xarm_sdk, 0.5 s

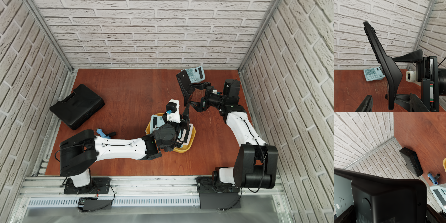R 358 -176 249, 48 84 -25, -54 6 -84, 81. L 269 -126 287, 93 -36 4, -36 -90 23, 44. Camera -122 -48 911, 50 -2 -86, -1 -100 2
right.set_servo_cartesian([358.3, -175.5, 248.8, -106.4, 28.9, -37.9])
right.set_gripper_position(738)
left.set_servo_cartesian([269.2, -126.1, 286.6, 79.9, -76.3, 78.5])
left.set_gripper_position(405)

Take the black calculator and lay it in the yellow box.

right.set_servo_cartesian([356.6, -174.3, 251.2, -105.9, 28.6, -37.3])
right.set_gripper_position(553)
left.set_servo_cartesian([307.0, -150.0, 261.1, 101.6, -80.5, 55.9])
